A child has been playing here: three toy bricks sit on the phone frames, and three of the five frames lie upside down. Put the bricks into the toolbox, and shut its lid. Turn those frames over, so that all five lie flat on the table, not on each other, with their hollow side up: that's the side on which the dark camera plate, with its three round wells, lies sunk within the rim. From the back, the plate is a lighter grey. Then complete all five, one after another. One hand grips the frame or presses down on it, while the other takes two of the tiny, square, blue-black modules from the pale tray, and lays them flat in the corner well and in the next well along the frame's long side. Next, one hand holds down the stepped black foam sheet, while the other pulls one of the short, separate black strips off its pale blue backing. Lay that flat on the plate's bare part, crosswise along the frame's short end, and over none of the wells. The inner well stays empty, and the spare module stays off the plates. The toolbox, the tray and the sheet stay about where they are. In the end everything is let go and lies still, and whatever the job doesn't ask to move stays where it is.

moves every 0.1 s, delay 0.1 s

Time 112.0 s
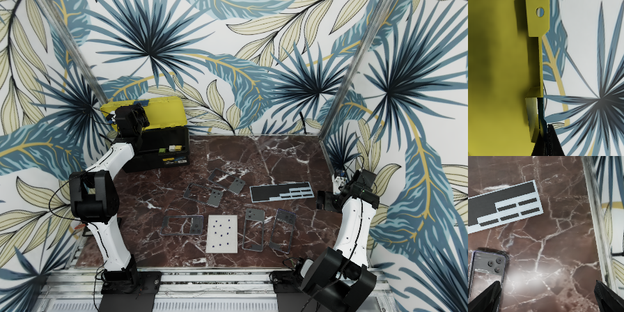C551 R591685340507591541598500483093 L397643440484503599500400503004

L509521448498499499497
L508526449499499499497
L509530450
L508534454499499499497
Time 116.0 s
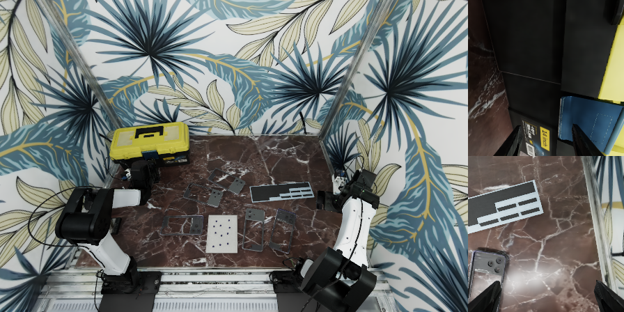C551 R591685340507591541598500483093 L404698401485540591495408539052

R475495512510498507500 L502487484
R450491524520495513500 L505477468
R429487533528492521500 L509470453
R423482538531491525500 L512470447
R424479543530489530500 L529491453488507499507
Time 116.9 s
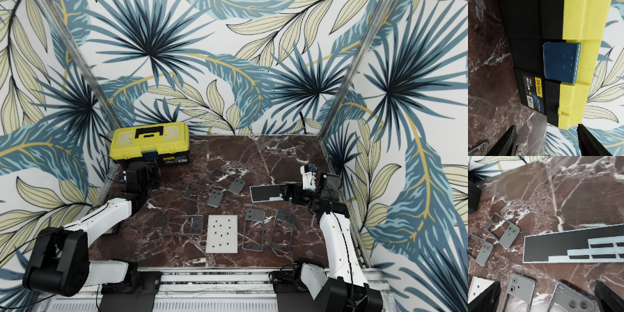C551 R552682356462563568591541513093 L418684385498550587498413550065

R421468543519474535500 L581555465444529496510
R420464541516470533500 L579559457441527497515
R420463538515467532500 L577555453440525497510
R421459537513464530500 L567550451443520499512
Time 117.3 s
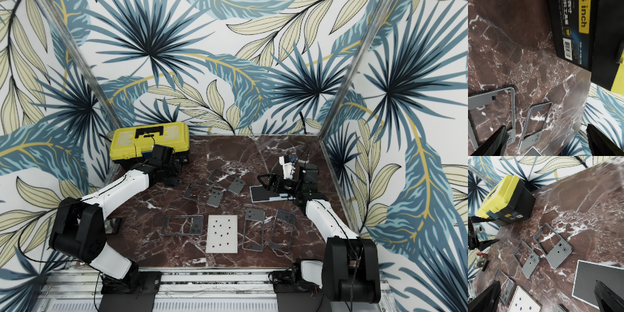C551 R528681369429539559566565537093 L445694384522582553514444582084

R422454535513461528500 L556547450447517500507
R422453531511459525500 L530549449456510503500
R423458526508456522500 L510549452465505506500
R449469512506468515500 L497538458475502506500
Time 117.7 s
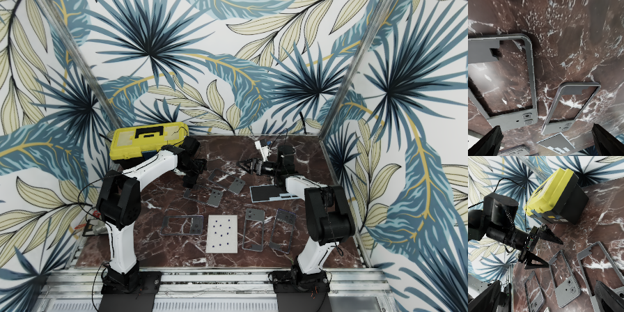C551 R503673384405514529529576559093 L464707379529595511529480594092

R475481499504480509500 L495526468482501506500
R496489490502491504500 L497513477488501504500
R501491495503495503500 L498508481491501503500
R501494498503498502500 L498506482492501502500
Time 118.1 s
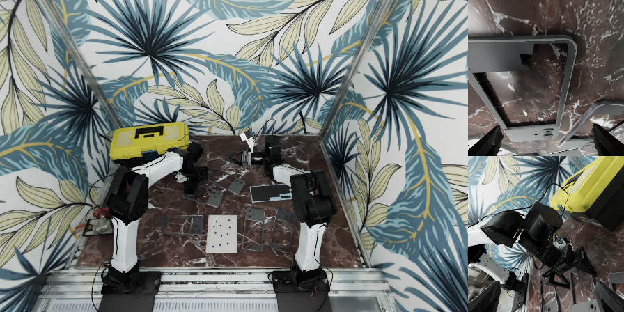C551 R492669385400504508508576564093 L463714374525597499530493595092

R501495500503499501500 L498507482492501502500
R502497501 L498507482492501502500
R502499501 L498507482492501502500
R502499502 L498507483493501502500
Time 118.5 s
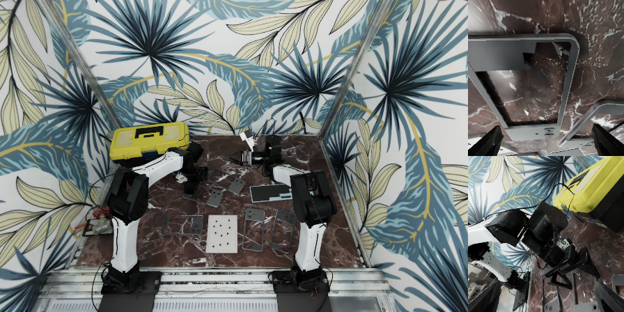C551 R492667385400503506506576565093 L463714373525597498531494595092

R501499502 L498506487495500502500
R501499502 L498504491496500502500
L498504493
L499503495
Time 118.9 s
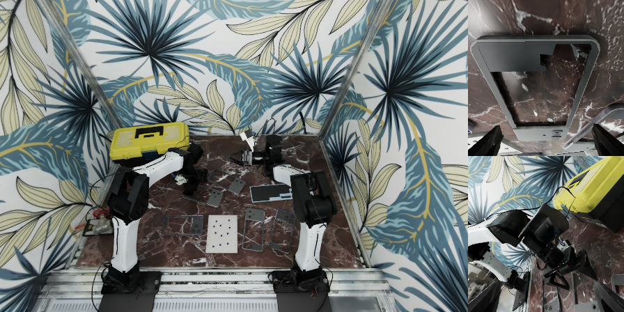C551 R492667385400502506506575565093 L462715371524597494530499595092

L500502498
hold
hold
hold
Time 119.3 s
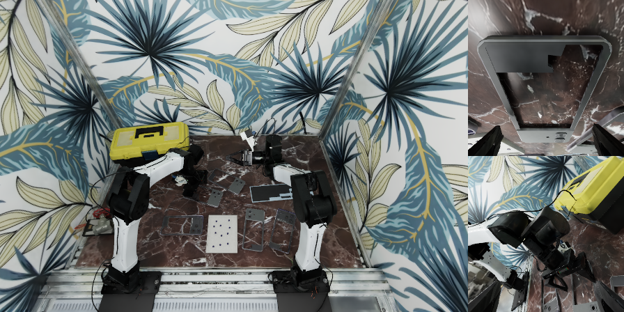C551 R492667385400502506506575566093 L462715370523597492531501595092

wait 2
L499502499501502500500
L499504497502503500500
L499506498502503500500
L501504501503503499500
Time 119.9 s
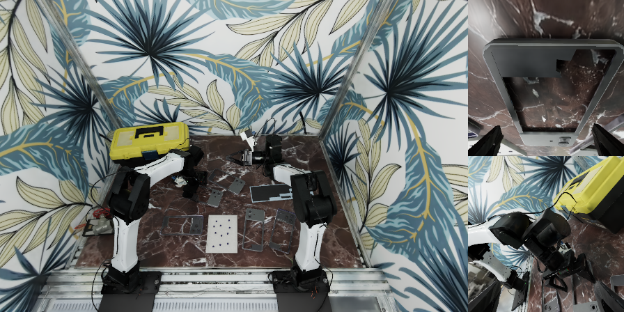C551 R492667385400503506506575566093 L461717368522597490531503595092

L502502506504502498500
L502504507504502498500
L502506506504502499500
L501507504503502499500
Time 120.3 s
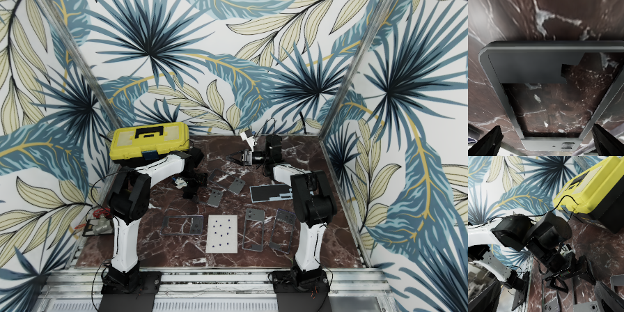C551 R492667385400503506506575566093 L462718368523597491532502595093

L500506504
L500506502
L500503503
L500501504
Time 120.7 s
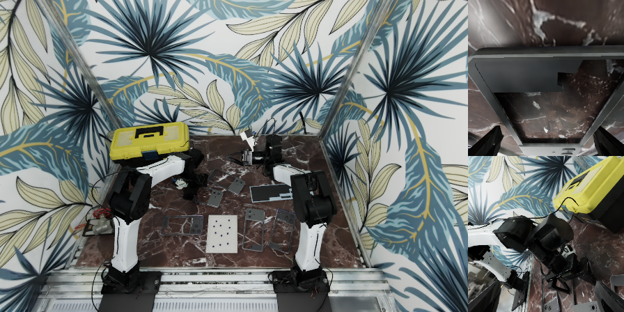C551 R492667385400503506506575566093 L462720368523597491532502595093

L500500505
L500500505
L500500504
L500500503
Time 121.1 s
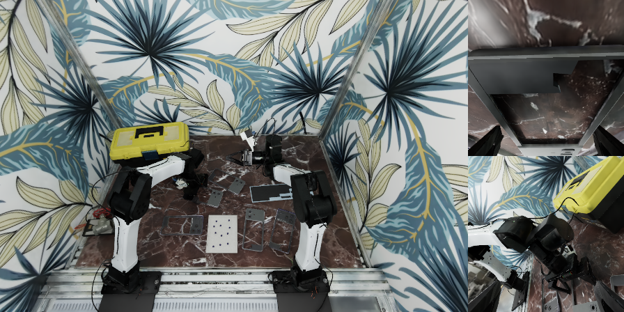C551 R492667385400503506506575566093 L462720368523597492533500595093

hold
hold
hold
hold
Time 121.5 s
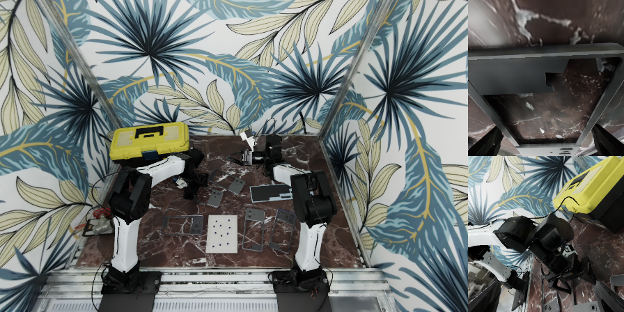C551 R492667385400503506506575566093 L462720369524597492533499594093

L500500499500499500482
L500500500500499500482
L500499500500499500490
L499499500500499500493
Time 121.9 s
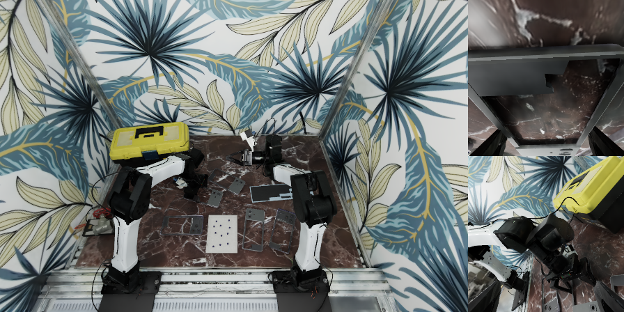C551 R492667385400503506506575566093 L462720369524597492533499594083

L500499500500500500493
L500499500500500500493
L502481503505500498490
L503462506509500496490
L504445509514500493490
L505430512518500491490
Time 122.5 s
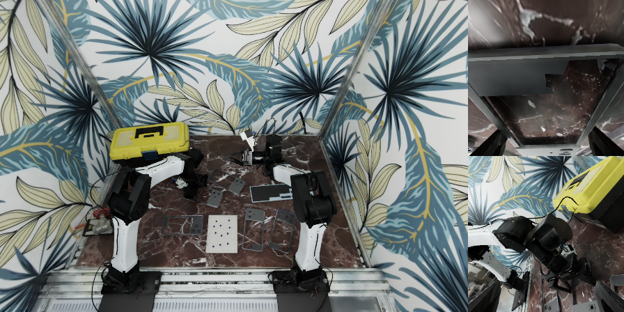C551 R492667385400503506506575566093 L462720368524597493533499594082

L504433510524505483490
L504445506527510477490
R491498482500492500500 L504456503530516473490
R483497464500484499500 L506455511535519470490
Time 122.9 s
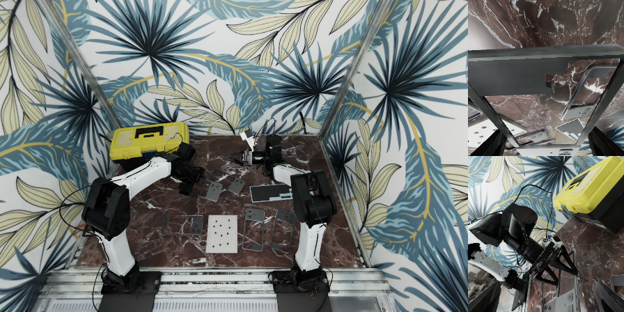C551 R492667385400503506506575566093 L462703368538592511535475590082

R475495449500478500500 L511449517542522469490
R469491439501473501500 L515442518547524470490
R466491447502478502500 L516438517551526472490
R467495459501485501500 L515434516554526474490
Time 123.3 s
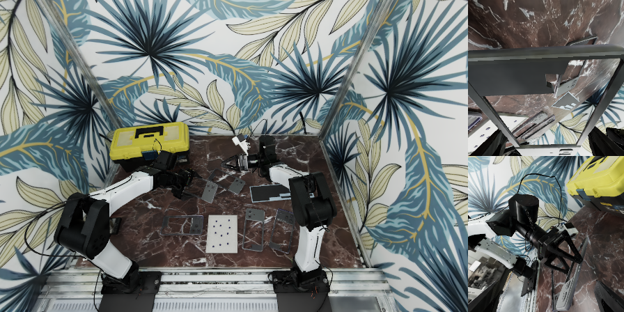C551 R485667374401503490496575566093 L460697367562574526538444573082

R467498472500492501500 L513433514557526476490
R466499480500495501500 L511431512559526479490
R476500487 L510429509562526481490
R486503493 L508427507565526484490
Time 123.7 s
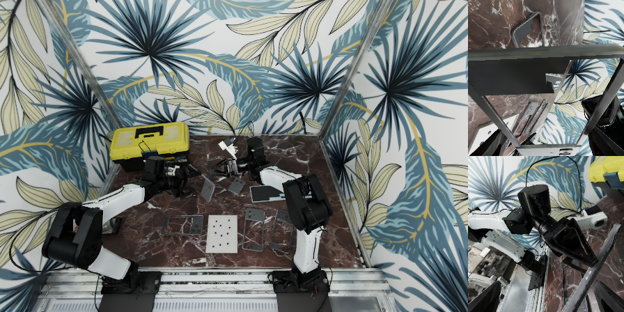C551 R475665366402502479488574566093 L461689369581547535534414537082

R495506498 L507427503567525486490
R497508499 L505428501568525489490
R498508498 L504434498568524492490
R498509498 L502440495568523495490
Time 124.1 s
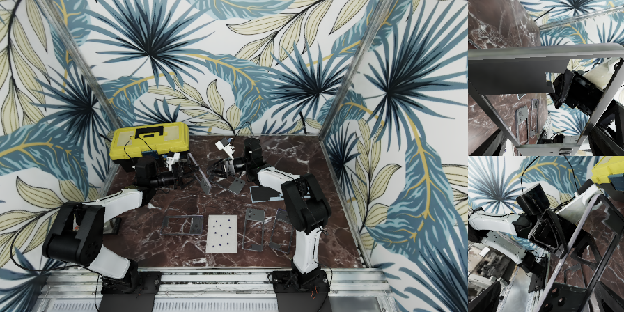C551 R473664365402502480488574567093 L463675371592517534524404484082

R498509497 L501451493553517497490
R498509497 L501460493539511498490
R498508498 L501466495527507498490
R498505498 L500472498520504498490
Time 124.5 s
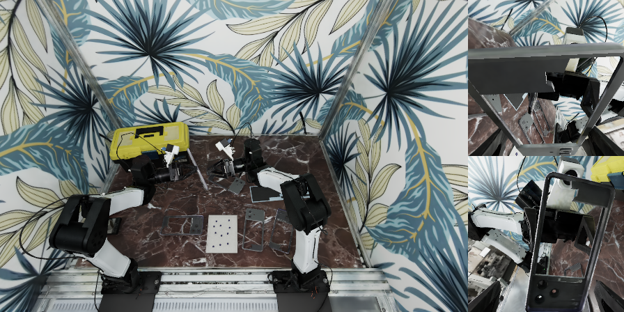C551 R473665365402502480488574566093 L463668370597503524515416448082

R499502499 L500476500517503499490
L499479500514502499490
L499482501512501499490
L499487501508501499490
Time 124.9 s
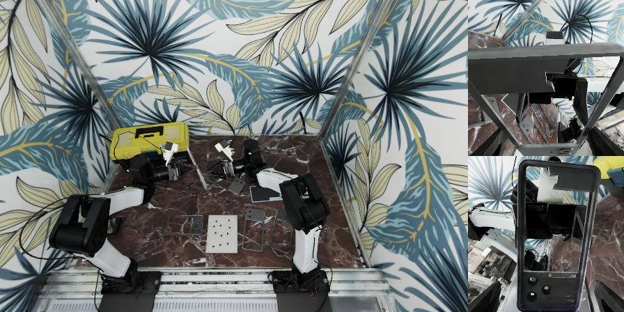C551 R472666365402502479488575565093 L463665369598500522513421440082

L499492501505500500490
L499496501
hold
hold
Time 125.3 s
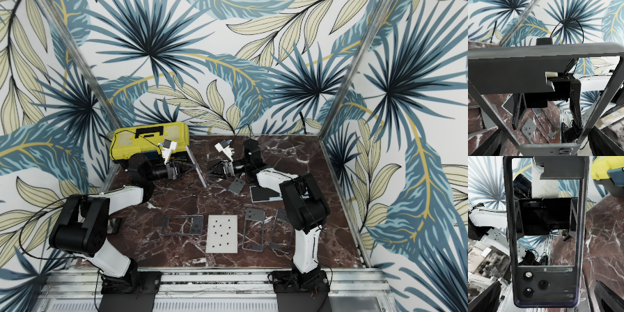C551 R472666365402502479488575565093 L463662370598497521512426433082

hold
R495500497
R490501494
R489501494
R491501496
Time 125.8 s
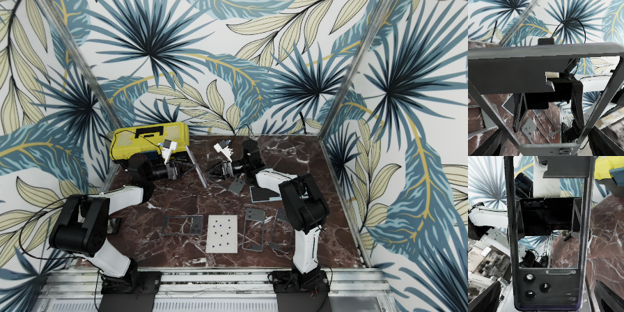C551 R471666364402502478487575565093 L463662370598498521512426434082

R494501500
R495501501
R494502501
R493501500
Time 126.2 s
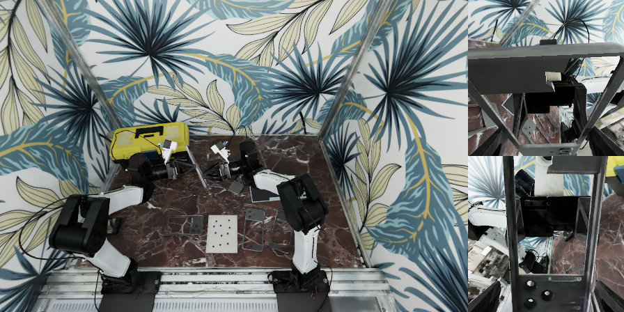C551 R469666363402502478487575565093 L463662370598498521512425434082

R495500501
R497499501
R499498502
R499498502
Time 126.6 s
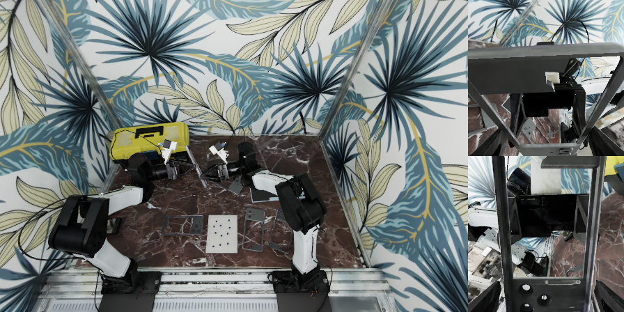C551 R467667362402502478488575565093 L463662370598498521512426434082

R499498502
R499498502
R499498502
R499498501
R499498501
R500498501
R500498501
R500498501
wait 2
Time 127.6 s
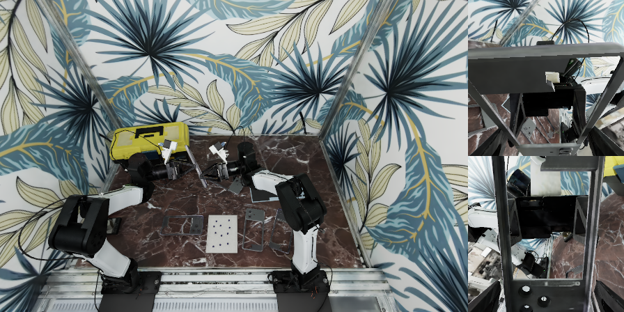C551 R467667363402502479488575565093 L463662370598498521512426434082

hold
hold
R500500500499500500482
R500500500499500500482
R500500500499500500490
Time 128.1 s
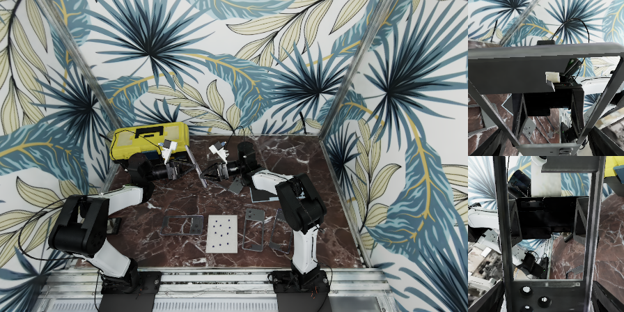C551 R467666363402502479488575565084 L463662370598498521512426434082

R500500500499500500493
R500500500500500500493
R500500500500500500493
hold
